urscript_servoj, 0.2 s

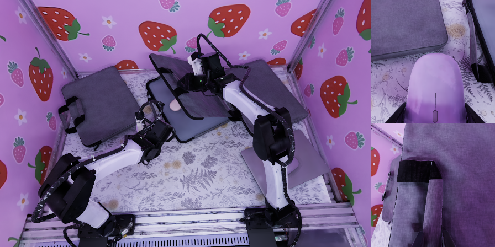R joints 24 124 106 -20 -28 27, 513 5 187, 45 71 -55, 35 -70 -62, 20. L joints -40 92 51 -23 -40 -49, 331 165 92, 67 27 -69, 34 -94 -4, 58. Camera -89 5 910, 49 -1 -87, -4 -100 -2
servoj([0.4237, 2.1571, 1.8472, -0.3481, -0.4806, 0.4783]) # right
rq_move(202) # right
servoj([-0.7052, 1.6077, 0.8958, -0.4100, -0.6979, -0.8638]) # left
rq_move(97) # left

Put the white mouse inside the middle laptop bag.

rq_move(255) # right
servoj([-0.6297, 1.5080, 0.7658, -0.1425, -0.5083, -0.4988]) # left
rq_move(111) # left
